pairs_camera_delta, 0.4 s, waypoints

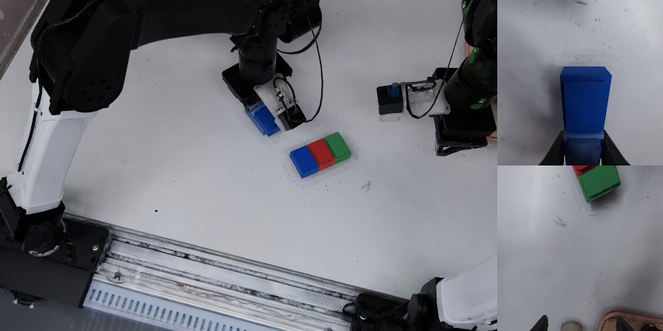R 295 -54 667, 1 43 90, 3 -90 43, 63. L 14 -119 796, 0 41 91, -83 51 -23, 31. Camera 720, -1 -41 -91

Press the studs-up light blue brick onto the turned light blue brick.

R: position x=+0 y=+0 z=+0 grip=+1 | L: position x=+1 y=-4 z=-6 rotation rx=+0.7 ry=+1.1 rz=-0.5 grip=-14
